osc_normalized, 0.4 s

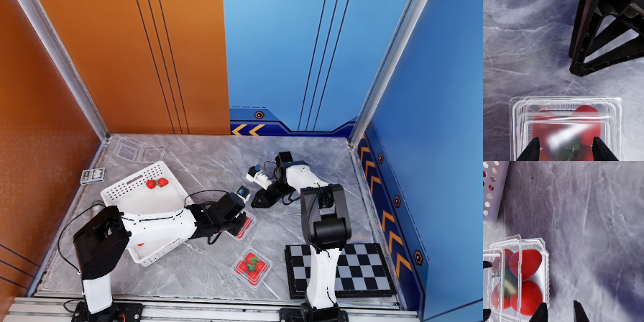R 366 -136 62, -3 63 -78, 73 -52 -45, 22. L 305 -72 76, 53 -35 -77, -56 -83 -2, 44. Camera -141 -108 920, 64 3 -77, 3 -100 -1

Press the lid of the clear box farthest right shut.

[0.049, -0.076, 0.054, 0.008, -0.003, 0.004, 0.52, 0.027, -0.022, -0.065, 0.000, 0.000, 0.000, 0.07]
